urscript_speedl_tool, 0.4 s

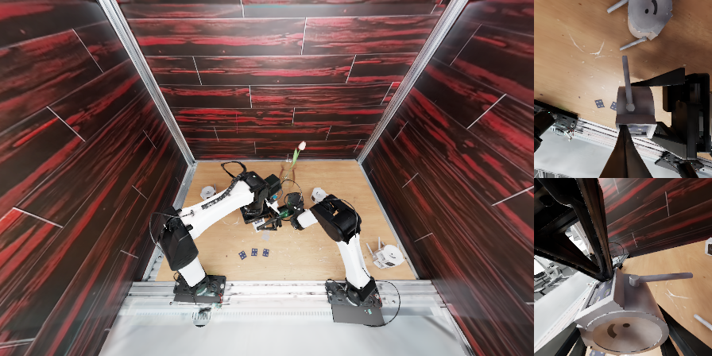R -40 684 297, -92 1 -40, -36 41 84, 72. L -55 630 288, -8 100 2, 93 7 37, 0. Camera 795, 0 78 63, 100 1 0

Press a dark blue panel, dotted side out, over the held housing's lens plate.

speedl(in_tool([-0.003, 0.002, 0.002, 0.00, 0.00, 0.00]), a=5) # right
rq_move(171) # right
speedl(in_tool([-0.003, 0.037, -0.026, -0.27, 0.02, -0.02]), a=5) # left
rq_move(255) # left
